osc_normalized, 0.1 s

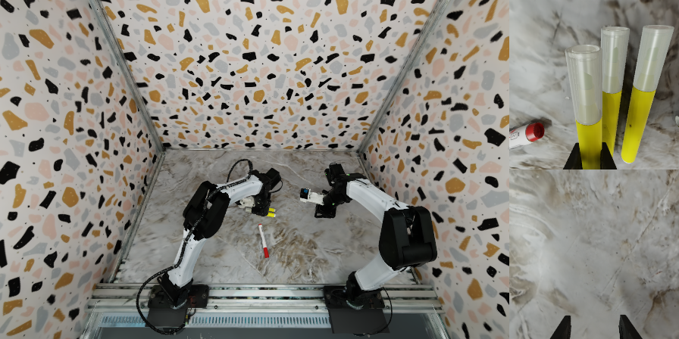R 297 -221 92, 8 24 -97, 94 -34 -1, 38. L 322 5 36, 0 -12 -99, 98 -22 3, 14. Camera -133 53 875, 64 -1 -77, 0 -100 1

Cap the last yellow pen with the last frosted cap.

[0.000, 0.000, 0.000, 0.000, 0.000, 0.000, 0.18, 0.002, -0.002, 0.001, -0.005, -0.006, 0.001, 1.00]
